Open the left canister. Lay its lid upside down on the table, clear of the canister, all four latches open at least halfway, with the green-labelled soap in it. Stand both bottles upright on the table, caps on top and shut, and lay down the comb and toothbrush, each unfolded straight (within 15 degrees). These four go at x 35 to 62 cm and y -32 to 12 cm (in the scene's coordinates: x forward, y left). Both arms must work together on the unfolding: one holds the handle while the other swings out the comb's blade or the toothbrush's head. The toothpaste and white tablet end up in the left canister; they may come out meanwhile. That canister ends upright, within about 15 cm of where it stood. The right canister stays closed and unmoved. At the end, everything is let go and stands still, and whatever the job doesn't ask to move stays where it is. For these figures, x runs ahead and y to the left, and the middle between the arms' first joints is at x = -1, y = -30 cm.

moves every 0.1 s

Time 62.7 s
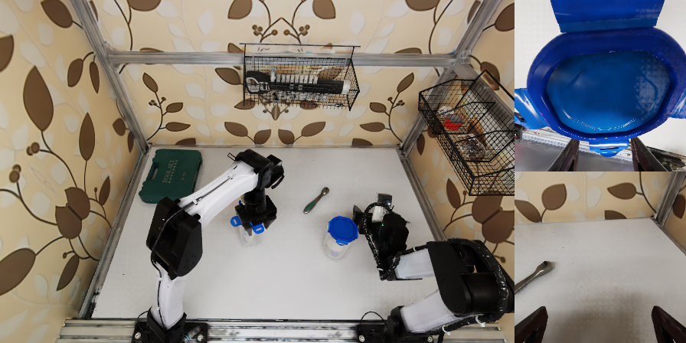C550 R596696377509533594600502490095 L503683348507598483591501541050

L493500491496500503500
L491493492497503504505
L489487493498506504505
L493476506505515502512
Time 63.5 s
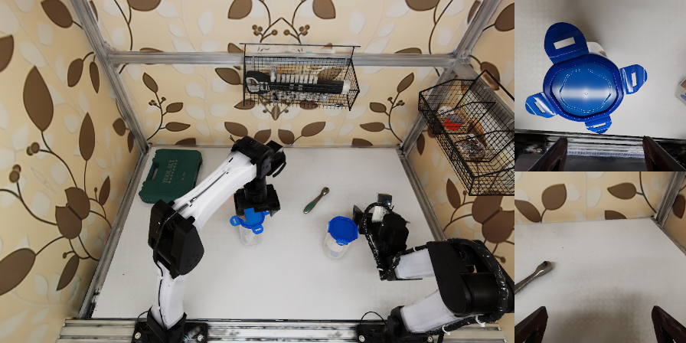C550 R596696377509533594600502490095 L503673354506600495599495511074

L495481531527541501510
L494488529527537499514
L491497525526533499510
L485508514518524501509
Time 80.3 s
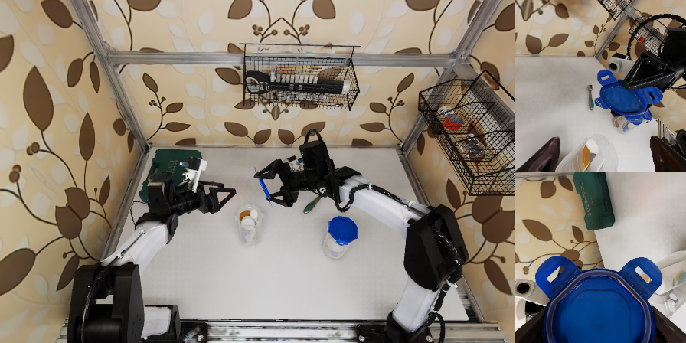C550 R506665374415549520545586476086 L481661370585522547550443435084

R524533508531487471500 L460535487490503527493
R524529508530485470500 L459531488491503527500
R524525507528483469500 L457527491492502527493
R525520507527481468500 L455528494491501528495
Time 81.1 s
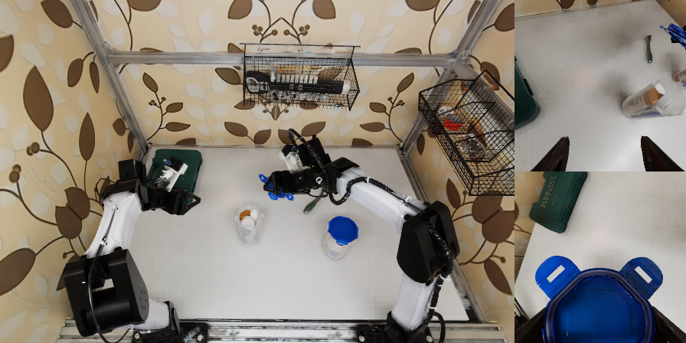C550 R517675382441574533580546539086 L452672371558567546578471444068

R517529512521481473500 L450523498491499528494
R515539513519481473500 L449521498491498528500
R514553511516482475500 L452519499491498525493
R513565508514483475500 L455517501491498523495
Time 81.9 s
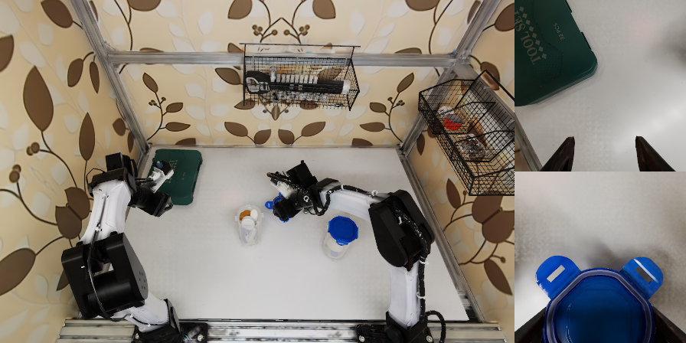C550 R525709385465586536573502568086 L430679371524588540587499450059

R499530497501497497500 L496503501
R499523497 L498503501
R499517496 L499503501
R499514495498500499500 L499502501
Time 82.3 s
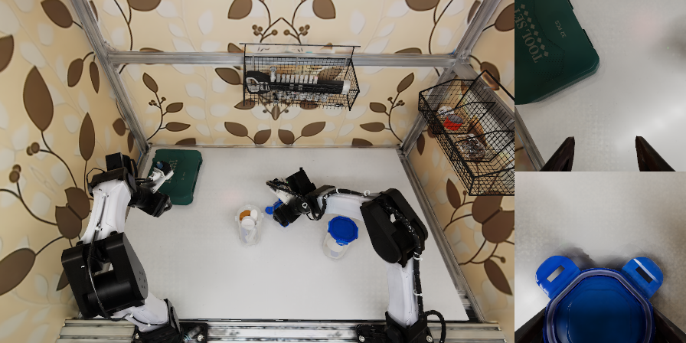C550 R526716385465586537572499570086 L429680371523589540586500450059

R499510495 L499502501
R499507494
R499505495
R499504495
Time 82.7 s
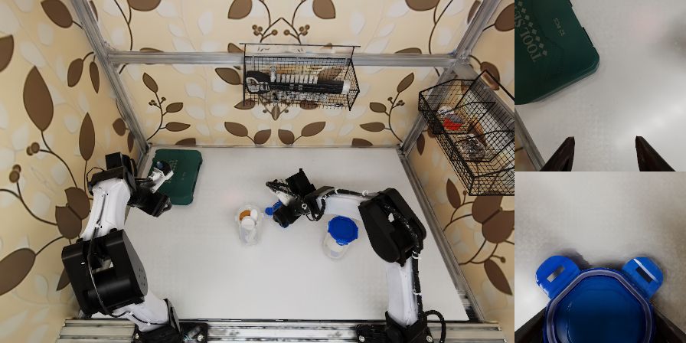C550 R526717385465586536572500570086 L429680371523589538586499449059

R499504495
R499504495
R499504495
R499503495
R501503496
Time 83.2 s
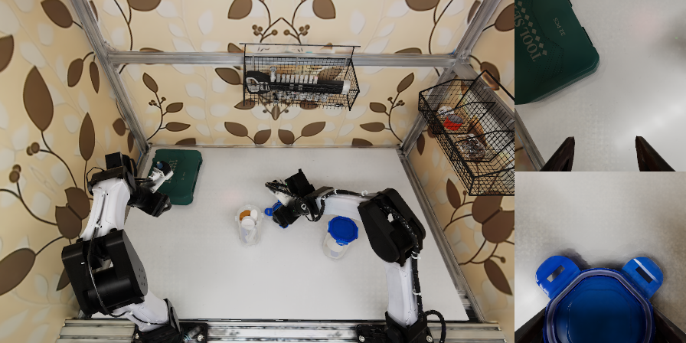C550 R525717385465587536571500570086 L429680371523589538586499449059

R501503496
R502503497
R502503497
R502503497
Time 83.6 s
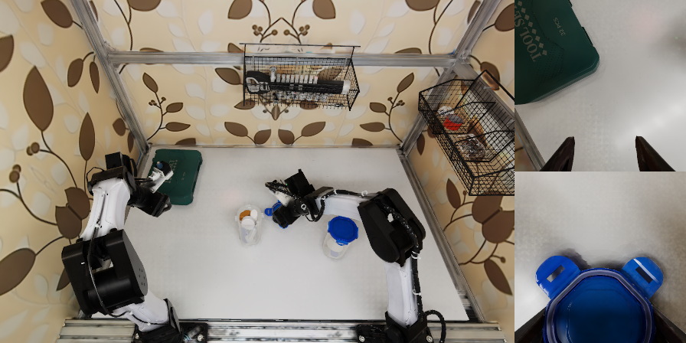C550 R525717385465587536572500570086 L429680371523589538586499449059

R501503497
R501503497
R501502497
R501502497
R501502497
R501502498
R501502498
R501502498
R501502498
R501502499
R500501499
R500501499500500500514
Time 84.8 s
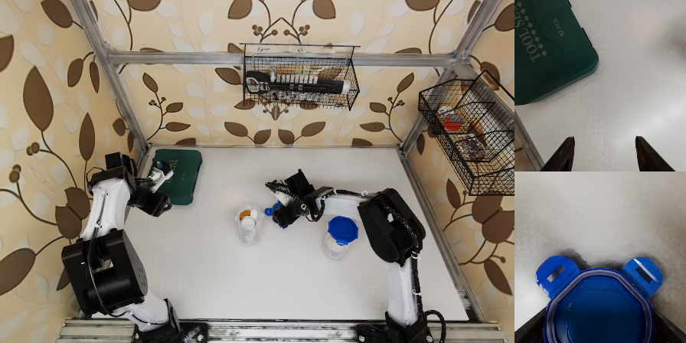C550 R525717384465587536572500569086 L429680371524589538586499449059

R500501499500500500508
R500501499500500500506
R501502499
R501502499
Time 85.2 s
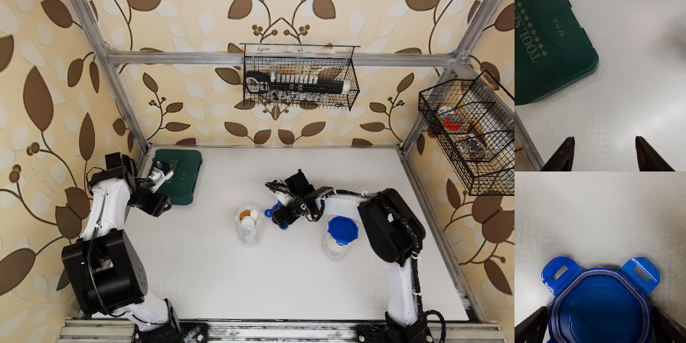C550 R525717384465587536572500569093 L429680371524589538586499449059

R501502499
R501502498
R501502498
R501502498
R501502498
R501502498
R503503496499500499500
R504505494497500498500
R505499492497500497500
R506492492496500497500
R504473493499502499500
R503454495501503500500
R501437492506505504500
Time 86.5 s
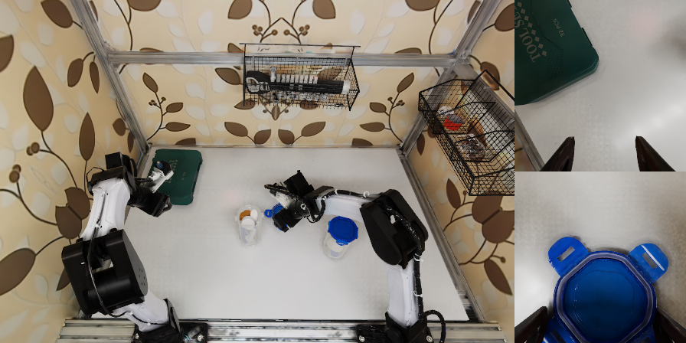C550 R527716379470591530572501570093 L429680371524589538586499449059

R497421494512506508500
R495413491517508512500
R495414487519508513500
R495420486521510514500
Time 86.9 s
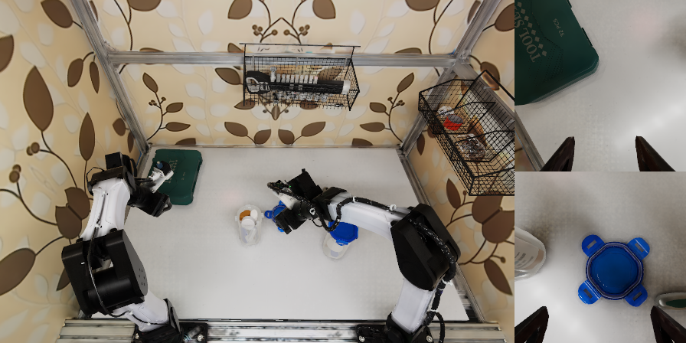C550 R527701372468587537573498568093 L429680371524589538586499449059

R494422489522512516500
R490423491527514520500
R487420492531516525500
R483432487533516527500
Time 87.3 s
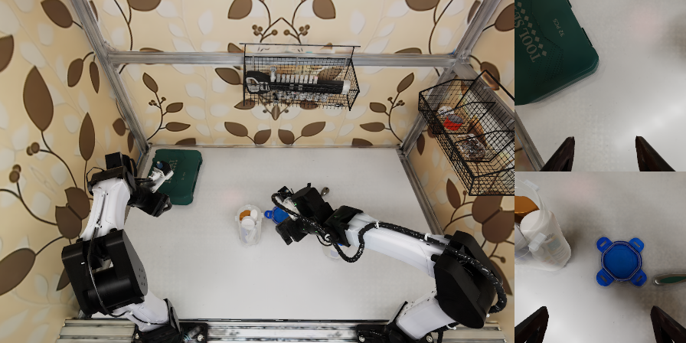C550 R526688358464576554578493562093 L429680371524589538586499449059

R480442486534517529500
R476450488534516532500
R473451491533516534500
R470454498531515535500
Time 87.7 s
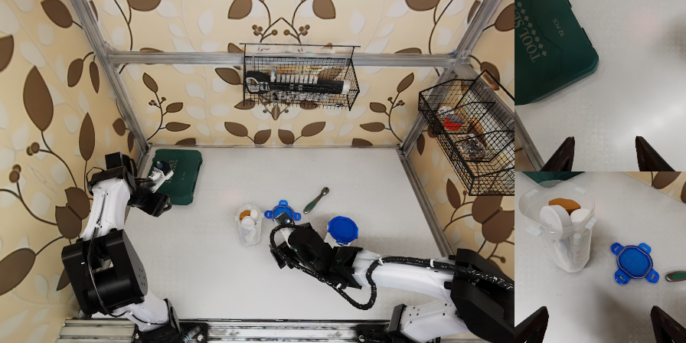C550 R520689346459558571582488557093 L429680371524589538586499449059

R466457501529514535500
R468466508524513532500
R472472511521512529500
R475468517519511529500
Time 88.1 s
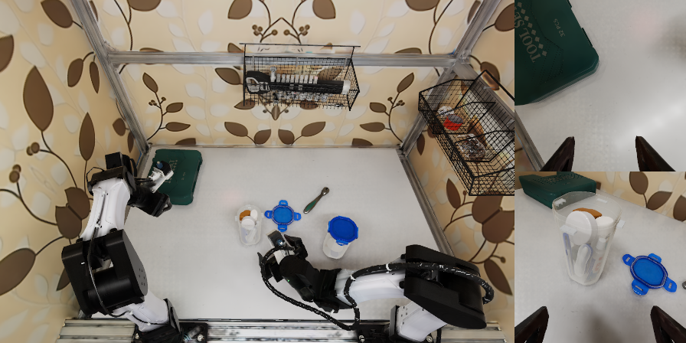C550 R512695343458540581585488551093 L429680371524589538586499449059

R476467518518510528500
R477469517517509527500
R478472515516508525500
R477480514514507521500
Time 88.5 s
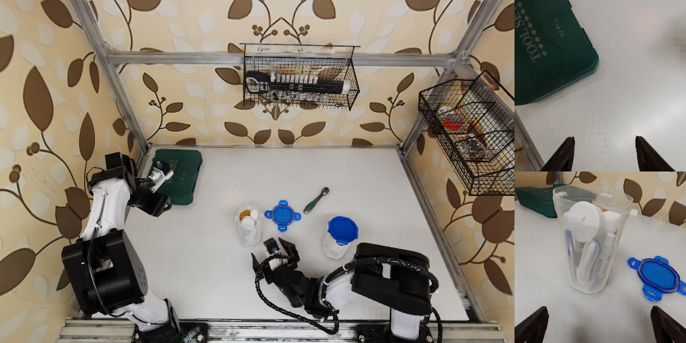C550 R508702345459530586588488546093 L429680371524589538586499449059

R475485514512506518500
R478476514510505518500
R483466512509504519500
R488458511508504519500
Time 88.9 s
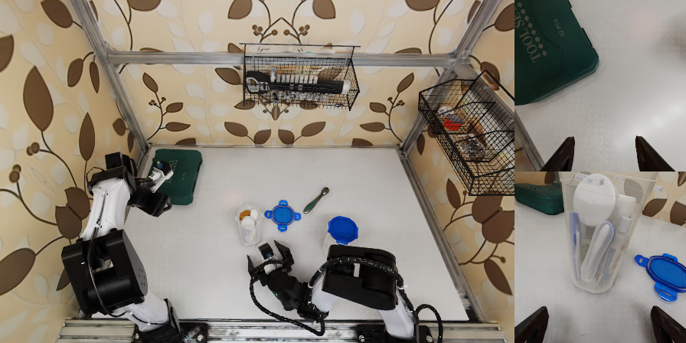C550 R505707346460526588589488544093 L429680371524589538586499449059

R489459510507503518500
R489463510506503516500
R490465509505503515500
R491468508505503514500
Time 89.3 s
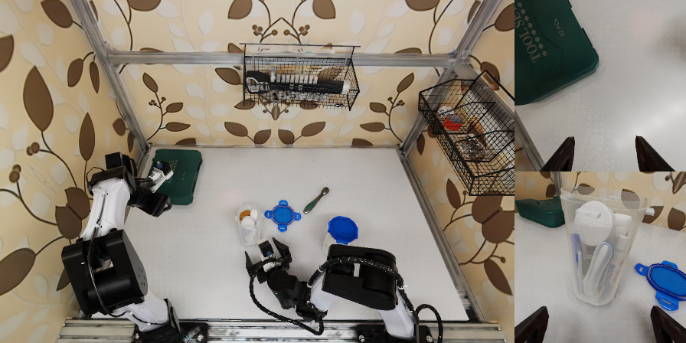C550 R503703347460520589590492542093 L429680371524589538586499449059

R495475506504502511500
R498482504502501508500
R499487503501501505500
R499491502
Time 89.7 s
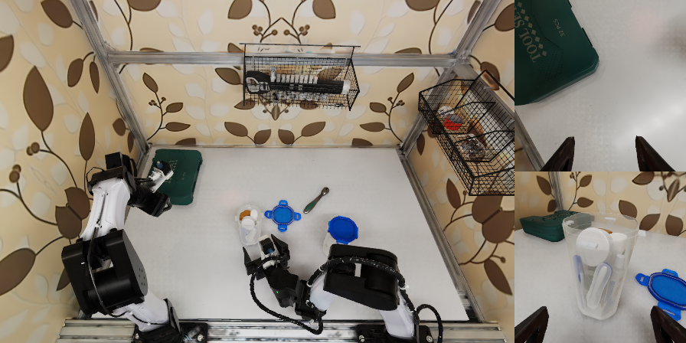C550 R502698348460515590591498541093 L429680371524589538586499449059

R499496501
hold
R500503500
R500503500
R500503500
R500502500
R500502500
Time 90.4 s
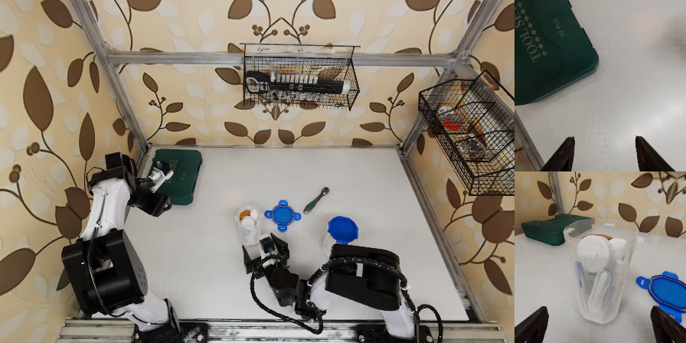C550 R502697348460514590591499541093 L429680371524589538586499449059

R500503500
R501502500
R501502500
R501502500
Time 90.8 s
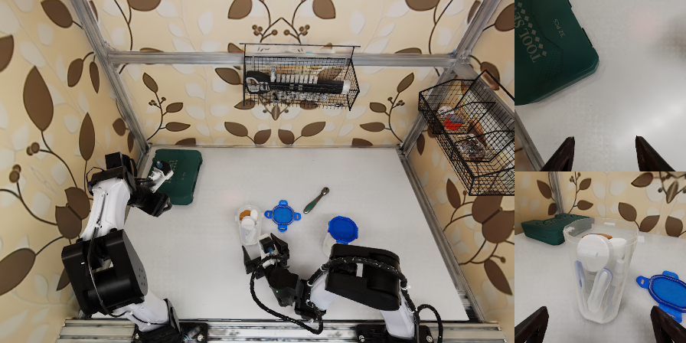C550 R502697348460515590591499541093 L429680371524589538586499449059

hold
hold
hold
R500503504500505499500
R500506508500511498500
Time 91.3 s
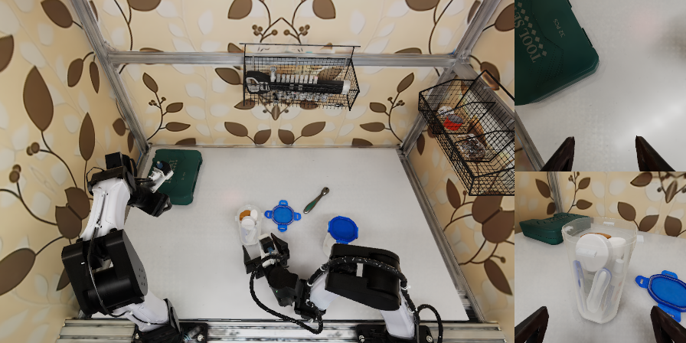C550 R502697348460515591591499540093 L429680371524589538586499449059

R493505514500516498500
R488508517500519498500
R490514520499516496500
R494518519498512495500
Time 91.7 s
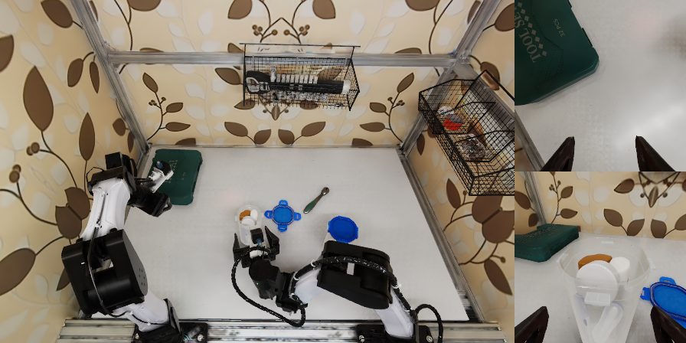C550 R496694355475512596597502525093 L429680371524589538586499449059

R500520515498508494500
R502519515498506494500
R502518514499504495500
R501516512499502496500
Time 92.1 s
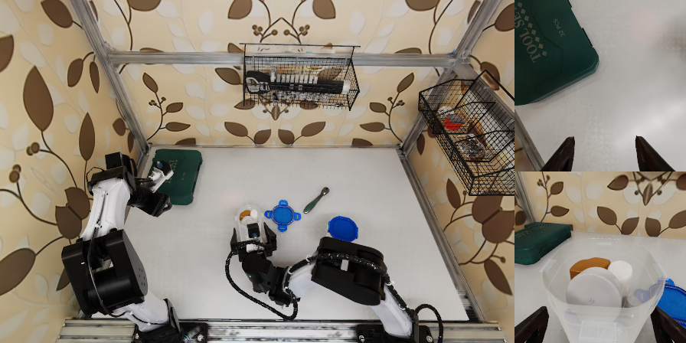C550 R496695359481513597598501519093 L429680371524589538586499449059

R500515510499501496500
R499514509499500496500
R497513507499499497500
R496514506499499496500
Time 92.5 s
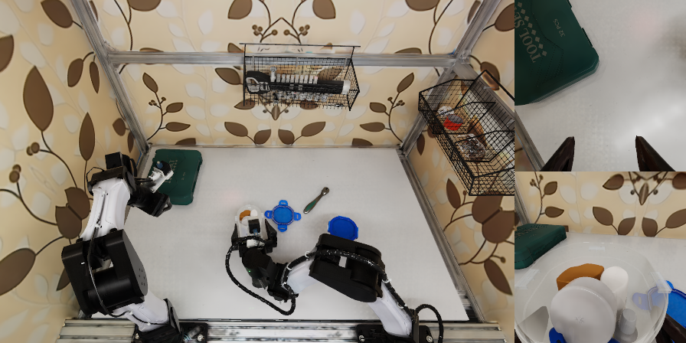C550 R497696363483513598599502516093 L429680371524589538586499449059

R496515506499498496500
R495515505499498496500
R496514503499498496500
R496513500499498496500
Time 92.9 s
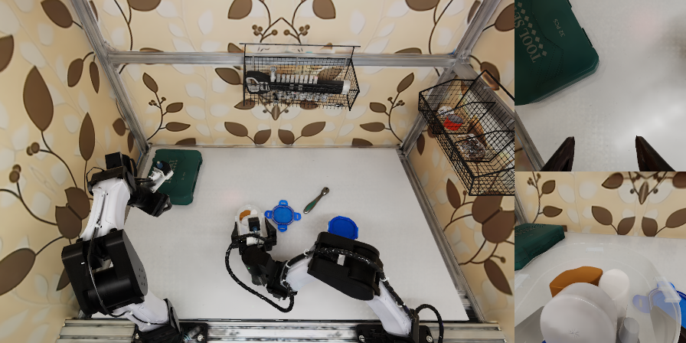C550 R497697365484513598599502516093 L429680371524589538586499449059

R496512499499498496500
R496512499499498496500
R496512498499498496491
R497511498499498496491
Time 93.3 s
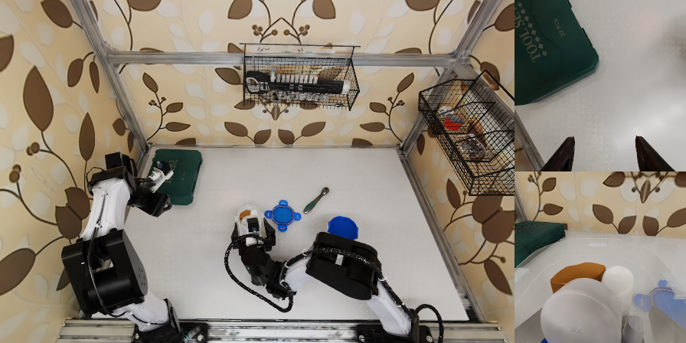C550 R496698365483514598599500517087 L429680371524589538586499449059

R498508499499498497482
R498503499500499499482
R499501500500500500482
R500501500500500500482
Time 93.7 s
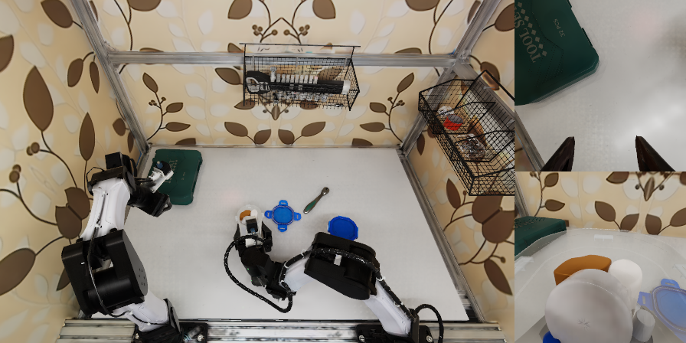C550 R496699365482515597598498518072 L429680371524589538586499449059

R501501500500501500491
R501501500500500500491
R501501500500500500491
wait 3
R500499499499499493490
R499497498498497487490
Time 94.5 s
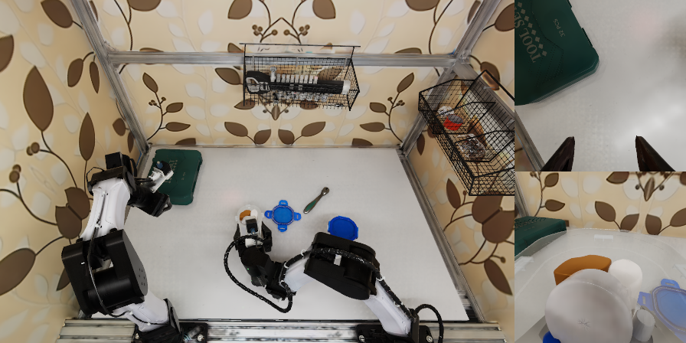C550 R496699365482515597598498518071 L429680371524589538586499449059

R493494501498494478490
R489492505498491471490
R486492508498489466490
R484493510498488463490
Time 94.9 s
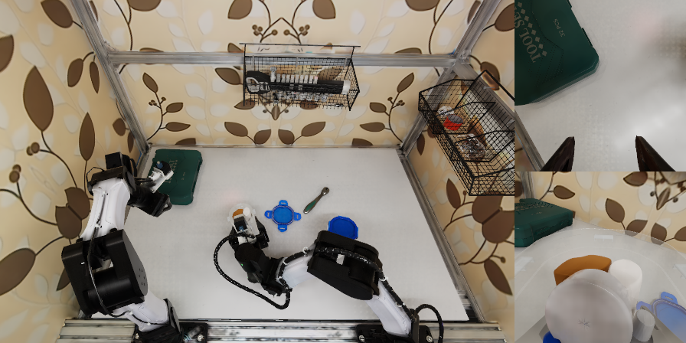C550 R491698366479520596594476525071 L429680371524589538586499449059

R484495512498488463490
R485496513498488462490
R486498512498488462490
R486500513498489463490
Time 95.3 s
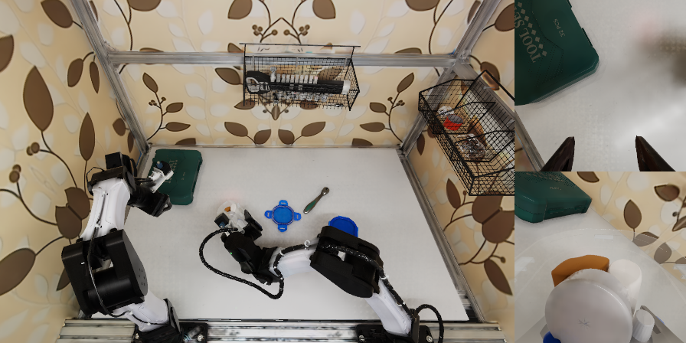C550 R485699370476529593576446536071 L429680371524589538586499449059

R485501513499489464490
R484502513499489465490
R484504513500489466490
R485504513500489466490
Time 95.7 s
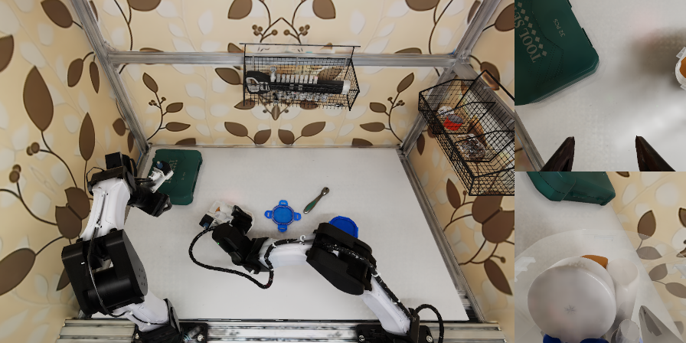C550 R479701373478538590549425544071 L429680371524589538586499449059

R486505514500489467490
R486506514499489467490
R487507514499490467490
R487508514499490468490
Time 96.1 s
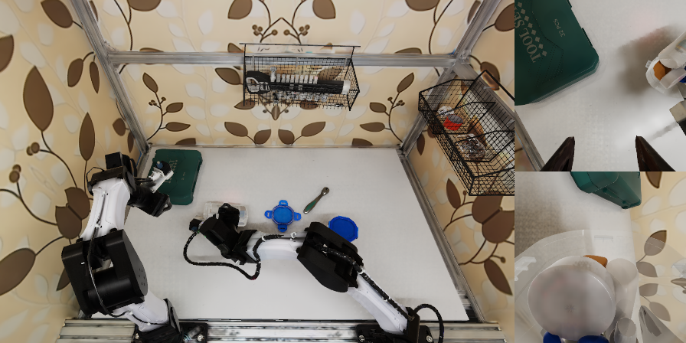C550 R473705377482546587517414549071 L429680371524589538586499449059

R488504514501492471490
R489500515502493475490
R495495513503496479490
R501490510504498482490
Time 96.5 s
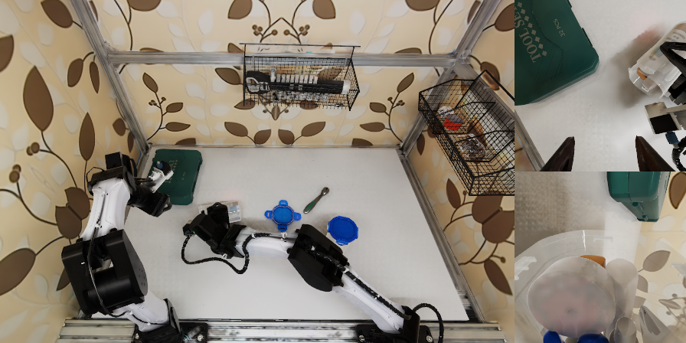C550 R468709380486550585490414549071 L429680371524589538586499449059

R506486508505500484490
R508483508507502484490
R510483508508503483490
R511484507509503483490
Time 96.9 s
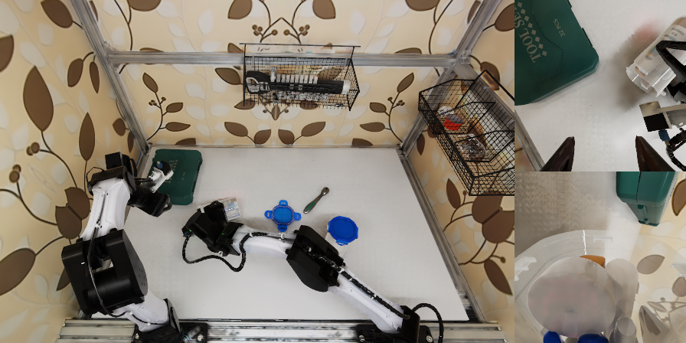C550 R468708382490549586479414547071 L429680371524589538586499449059

R512484506509503482490
R513485506509503482490
R513485505509503481490
R514486504508503481490
